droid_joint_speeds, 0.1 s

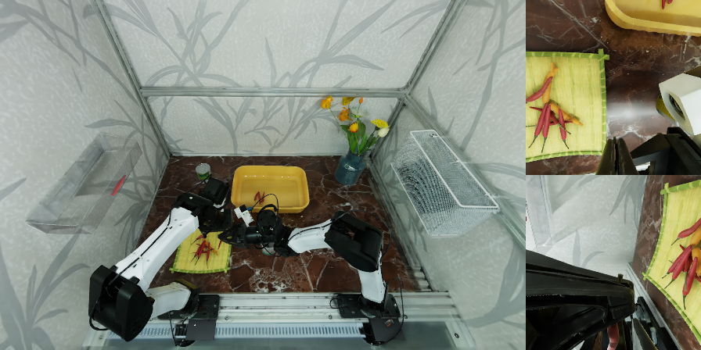R joints 60 116 58 48 -31 79, 188 195 151, -2 99 -15, 10 -15 -98, 25. L joints -23 70 60 -61 2 -26, 231 192 161, 26 -16 -95, 2 -99 17, 3. Camera -128 59 868, 64 -1 -76, 0 -100 0

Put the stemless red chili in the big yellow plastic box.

[0.00, -0.01, 0.00, -0.06, -0.02, -0.03, 0.98, 0.01, -0.01, 0.00, 0.03, -0.03, 0.01, 1.00]
